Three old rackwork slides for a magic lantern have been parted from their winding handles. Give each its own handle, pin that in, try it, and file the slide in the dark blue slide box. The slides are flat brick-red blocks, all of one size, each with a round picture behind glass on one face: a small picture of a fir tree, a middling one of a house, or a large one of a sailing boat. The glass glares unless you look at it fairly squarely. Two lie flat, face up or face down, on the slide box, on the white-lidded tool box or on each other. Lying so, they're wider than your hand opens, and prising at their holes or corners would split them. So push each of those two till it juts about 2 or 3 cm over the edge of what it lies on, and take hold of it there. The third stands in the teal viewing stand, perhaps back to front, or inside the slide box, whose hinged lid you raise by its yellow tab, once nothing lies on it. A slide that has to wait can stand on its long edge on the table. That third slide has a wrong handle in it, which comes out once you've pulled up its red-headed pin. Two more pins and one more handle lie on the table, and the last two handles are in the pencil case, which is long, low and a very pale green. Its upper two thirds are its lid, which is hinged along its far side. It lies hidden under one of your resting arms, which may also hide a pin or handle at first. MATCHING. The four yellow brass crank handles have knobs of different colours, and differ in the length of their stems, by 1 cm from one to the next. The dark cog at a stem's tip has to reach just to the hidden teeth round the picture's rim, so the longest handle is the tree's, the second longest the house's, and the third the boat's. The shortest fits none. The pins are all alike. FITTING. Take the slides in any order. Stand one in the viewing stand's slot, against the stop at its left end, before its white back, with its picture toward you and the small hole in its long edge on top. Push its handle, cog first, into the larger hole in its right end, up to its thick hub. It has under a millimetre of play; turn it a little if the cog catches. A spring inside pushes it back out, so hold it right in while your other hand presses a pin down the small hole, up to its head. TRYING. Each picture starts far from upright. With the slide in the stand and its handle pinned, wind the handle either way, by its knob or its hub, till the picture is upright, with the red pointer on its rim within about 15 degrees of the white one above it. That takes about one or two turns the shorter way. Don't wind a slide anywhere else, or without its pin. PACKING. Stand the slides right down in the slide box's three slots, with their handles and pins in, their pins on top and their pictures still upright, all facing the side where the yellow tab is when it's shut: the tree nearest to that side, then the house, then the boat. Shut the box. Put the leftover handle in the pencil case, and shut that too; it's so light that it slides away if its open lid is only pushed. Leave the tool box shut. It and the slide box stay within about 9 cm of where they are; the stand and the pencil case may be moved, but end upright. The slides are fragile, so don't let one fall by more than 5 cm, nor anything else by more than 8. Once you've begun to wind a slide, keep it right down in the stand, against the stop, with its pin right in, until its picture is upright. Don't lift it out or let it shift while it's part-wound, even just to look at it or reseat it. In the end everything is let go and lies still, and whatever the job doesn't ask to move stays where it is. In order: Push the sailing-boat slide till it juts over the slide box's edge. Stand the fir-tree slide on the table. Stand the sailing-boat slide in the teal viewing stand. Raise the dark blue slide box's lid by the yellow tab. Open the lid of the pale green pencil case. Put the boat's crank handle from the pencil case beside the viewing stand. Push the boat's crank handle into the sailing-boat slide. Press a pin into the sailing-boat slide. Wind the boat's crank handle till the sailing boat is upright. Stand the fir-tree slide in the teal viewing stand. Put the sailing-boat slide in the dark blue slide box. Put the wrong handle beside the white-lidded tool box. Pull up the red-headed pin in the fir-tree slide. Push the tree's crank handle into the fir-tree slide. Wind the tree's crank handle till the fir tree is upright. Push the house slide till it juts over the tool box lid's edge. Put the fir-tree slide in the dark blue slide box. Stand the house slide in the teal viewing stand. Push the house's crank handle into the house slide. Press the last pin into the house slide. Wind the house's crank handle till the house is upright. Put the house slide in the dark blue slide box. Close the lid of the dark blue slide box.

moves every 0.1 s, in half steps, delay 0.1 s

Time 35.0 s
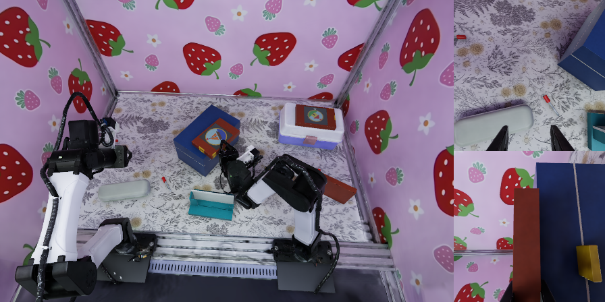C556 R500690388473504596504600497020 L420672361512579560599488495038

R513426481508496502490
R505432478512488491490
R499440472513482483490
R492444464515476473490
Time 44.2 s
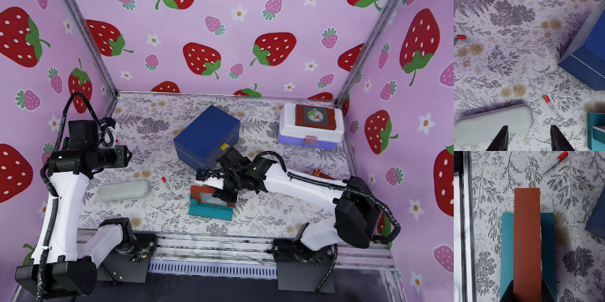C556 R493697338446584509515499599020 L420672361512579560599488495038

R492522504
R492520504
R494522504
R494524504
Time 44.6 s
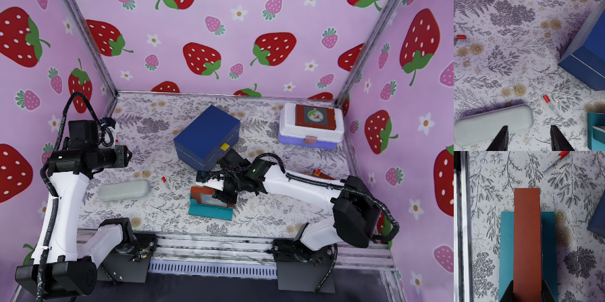C556 R493699338446584509515498599020 L420672361512579560599488495038

R494522504498500498490
R494518504
R494514504
R494512502
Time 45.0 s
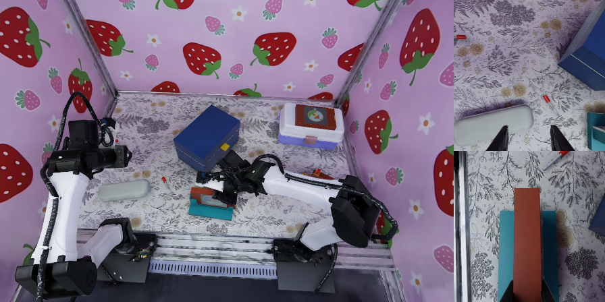C556 R493701338446584509515498599020 L420672361512579560599488495038

R494512502
R496512504
R496510502
R496506502
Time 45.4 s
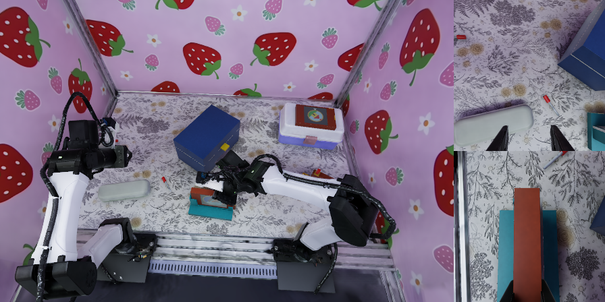C556 R493702338447584509515499599020 L420672361512579560599488495038

R496506502
R496506502498500500523 L496508496496506506540
R496506502498500500523 L492516494495512512540
R496506502498500500520 L488524493489522523533
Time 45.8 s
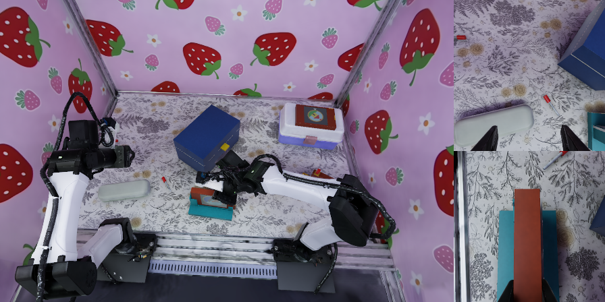C556 R492702339446584509515498599032 L420672361512580559599489494067

R504506496 L483530489485530529513
R508504494 L479532485482536533507
R508504494 L475528483482540535500
R508504494 L477520483482542537500
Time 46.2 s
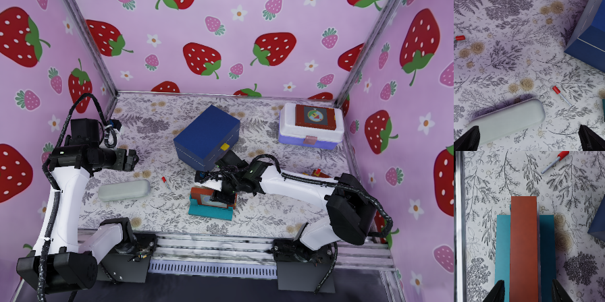C556 R491702339445583510515498599042 L418676361511585552598499481090

R508504494 L477514483482546535500
R514484491496500494500 L477512483482548535500
R518464491496500494500 L477514481480548533500
R512436495 L477518479480550531500
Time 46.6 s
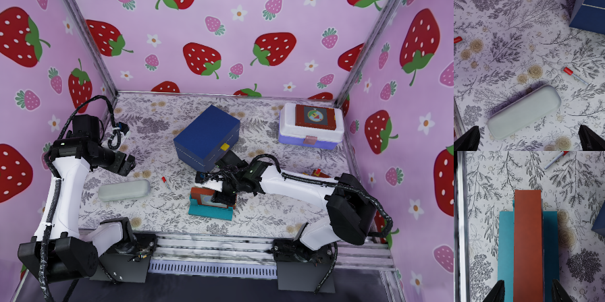C556 R492702338447585508514500599042 L415679360508590542591511461090

R508418500502500502500 L477520479477550529500
R512406501504502506510 L477522479477548525500
R520406501502504506510 L479522479477548523500
R524426499500504504506 L483518481483538519500
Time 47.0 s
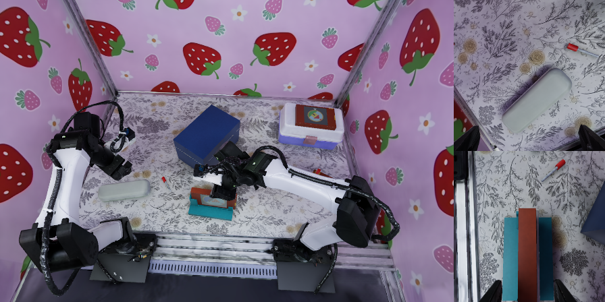C556 R492690339446584509515499599049 L412683358505595532578516439090

R533438518500512506500 L485516481483536517500
R540446536500520508500 L485518481483536515500
R545444552503526510500 L485524481481534513500
R541454564505530514500 L485528481481536513500
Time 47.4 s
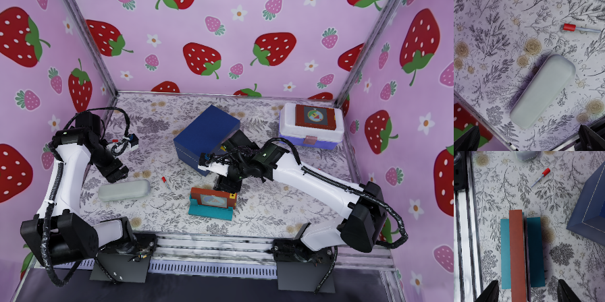C556 R496681343445582513522500598052 L410686357503597525564517425090

R540468570505532516500 L485532479481536511500
R538484574505532516500 L487536477479536511500
R532498580507530518500 L487546475476536509500
R528512581509528518500 L489552475476536509500
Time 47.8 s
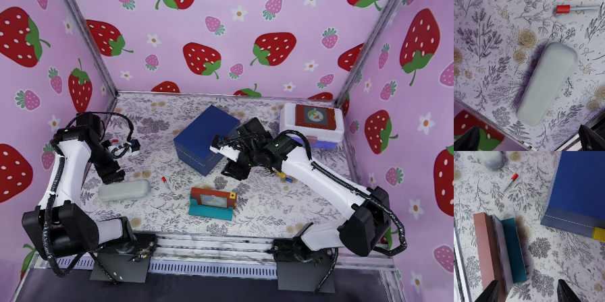C556 R503677355443579523538500592052 L408689357502598519550516415090

R524520583509526516500 L487554475478534507500
R511512564509520514500 L489542479482526507500
R505520568509516514500 L489546481484526505500
R506530572509516514500 L489554483482528505500
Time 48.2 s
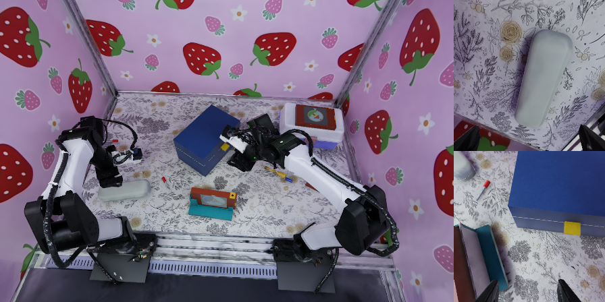C556 R508681365443576532550501587052 L407695355501599512536511407090

R512542583509518512500 L489566479480530503500
R507532566508514510500 L491554480482524503500
R497532564511512511500 L493554482486522503500
R491530561511508511500 L495552484488520503500
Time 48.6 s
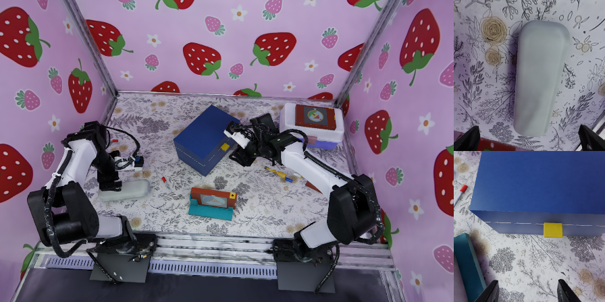C556 R510688375444574537557501582052 L405703354501600506525506403090

R491538563510508509500 L497558480486518503500
R493536556508508510500 L497552480486514503500
R490524547510506507500 L497534482488510501500
R486516539510504507500 L499520484490506501500
